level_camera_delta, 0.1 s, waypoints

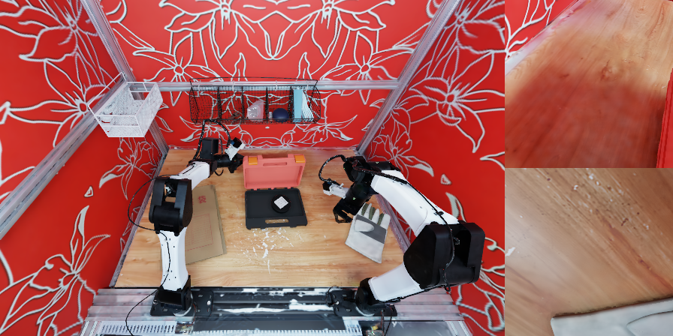R 352 662 338, 0 100 -2, 71 1 71, 96. L -33 635 588, 87 33 38, 41 -2 -91, 0. Camera 787, 0 76 65, 100 1 0

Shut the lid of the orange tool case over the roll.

R500500500500499500501 L501482457501499500500
